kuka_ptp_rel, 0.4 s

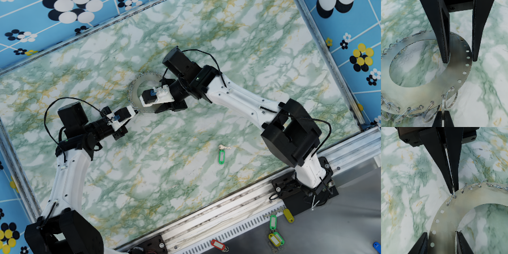R joints 26 132 97 -27 -48 -47, 417 33 55, -4 81 -59, 99 -3 -10, 27. L joints -7 125 79 -20 55 70, 432 111 41, 12 -84 -53, -99 -7 -11, 2. Camera 281 -23 815, 4 -2 -100, -42 -91 0

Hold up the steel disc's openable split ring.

R: PTP_REL {A1 -1.17, A2 -0.03, A3 -2.14, A4 4.88, A5 -5.54, A6 1.20}
R: GRIP(0.0)
L: PTP_REL {A1 0.81, A2 -0.75, A3 -0.49, A4 0.64, A5 3.58, A6 -0.12}
L: GRIP(0.0)
